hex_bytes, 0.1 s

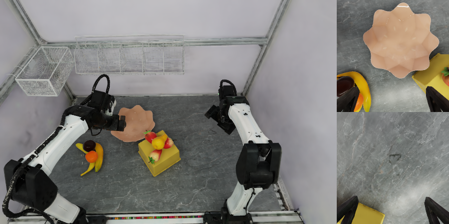R 238 727 520, 0 95 31, 75 21 -63, 96. L -256 688 490, 9 88 47, 99 -5 -11, 96. Camera 892, 0 77 63, 100 1 0

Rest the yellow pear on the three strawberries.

8008008008008008000008077DC8087FE8087F2000
